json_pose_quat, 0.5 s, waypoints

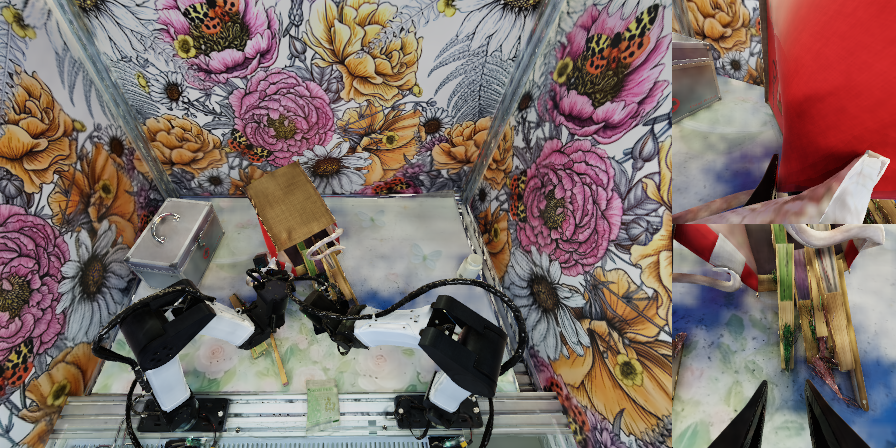R 251 -34 58, 63 20 -75, 31 -95 1, 38. L 360 111 113, 98 10 -18, 14 -97 21, 9. Camera -134 -59 878, 65 -1 -76, -1 -100 0
{"right": {"position": [0.251, -0.034, 0.058], "rotation": [0.053, -0.923, -0.147, -0.352], "gripper": 0.038}, "left": {"position": [0.360, 0.111, 0.113], "rotation": [0.037, 0.759, 0.121, 0.639], "gripper": 0.009}}

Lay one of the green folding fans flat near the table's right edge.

{"right": {"position": [0.276, -0.025, 0.032], "rotation": [0.044, -0.951, -0.150, -0.267], "gripper": 0.039}, "left": {"position": [0.359, 0.111, 0.109], "rotation": [0.028, 0.765, 0.110, 0.634], "gripper": 0.000}}
